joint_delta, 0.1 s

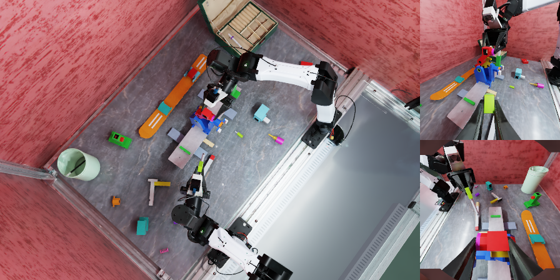R joints 23 111 98 -47 -58 -54, 357 1 220, -8 88 -47, 100 8 -3, 47. L joints 7 55 20 17 66 17, 255 179 190, 50 -86 -15, -87 -50 0, 14. Camera 149 255 1323, 13 -16 -98, -77 -64 0

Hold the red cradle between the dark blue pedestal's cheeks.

R503496482522504508455 L500500500500500500486
